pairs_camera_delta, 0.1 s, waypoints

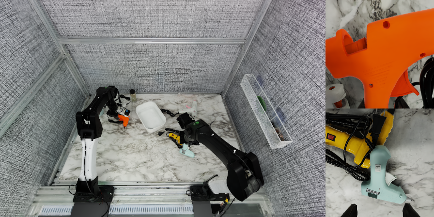R 145 190 829, 4 42 91, 99 7 -7, 46. L -319 58 1014, 9 64 76, -30 75 -60, 31. Camera 881, 0 -63 -77

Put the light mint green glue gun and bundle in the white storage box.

R: position x=+1 y=+1 z=-4 rotation rx=-0.9 ry=+0.2 rz=+0.2 grip=-1 | L: position x=+7 y=-37 z=-50 rotation rx=+4.4 ry=-1.8 rz=-3.2 grip=-31
